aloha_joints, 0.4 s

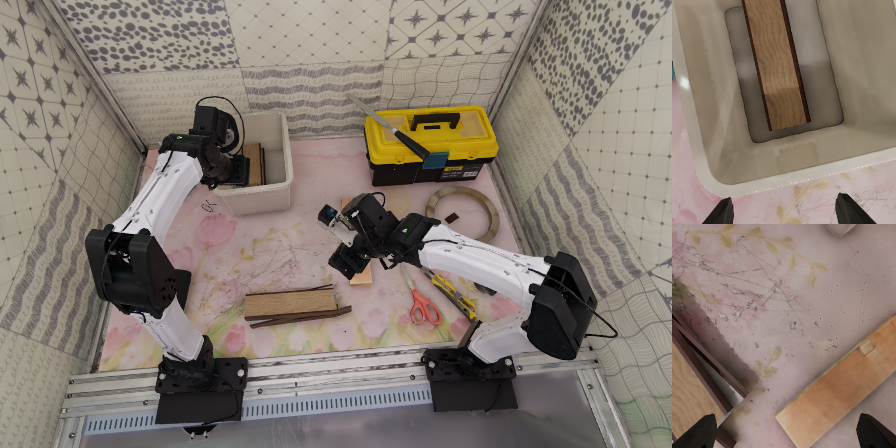R joints 51 80 61 -35 -1 -6, 234 -24 165, 35 44 -83, 81 -58 3, 84. L joints -11 100 93 -54 -4 -5, 426 239 207, 47 -4 -88, -7 -100 0, 61. Camera -158 9 920, 52 -2 -85, -4 -100 0
[-0.188, 1.750, 1.618, -0.943, -0.072, -0.092, 0.66, 0.884, 1.404, 1.057, -0.613, -0.010, -0.096, 0.91]

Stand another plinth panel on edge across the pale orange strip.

[-0.125, 1.549, 1.427, -0.933, 0.048, 0.135, 0.65, 0.973, 1.381, 0.991, -0.556, -0.026, -0.123, 0.92]
